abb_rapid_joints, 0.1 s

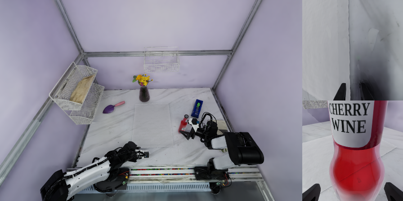R joints -2 85 11 50 -56 -20, 278 -171 90, 53 82 -23, 84 -55 -1, 93. L joints -51 40 7 -17 -7 49, 146 150 19, 49 -43 -76, -84 1 -55, 21. Camera -146 61 888, 65 0 -76, -2 -100 -1
T_ROB_R: MoveAbsJ [-1.8,85.1,10.8,49.9,-56.3,-19.8], vmax, fine, tool0;
T_ROB_R: g_MoveTo 93.4;
T_ROB_L: MoveAbsJ [-51.0,40.4,6.9,-16.7,-6.7,49.2], vmax, fine, tool0;
T_ROB_L: g_MoveTo 21.3;

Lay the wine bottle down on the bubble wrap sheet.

T_ROB_R: MoveAbsJ [-1.7,85.9,10.3,52.5,-54.4,-18.3], vmax, fine, tool0;
T_ROB_L: MoveAbsJ [-50.4,40.6,5.4,-15.4,-5.7,49.0], vmax, fine, tool0;
T_ROB_L: g_MoveTo 20.3;
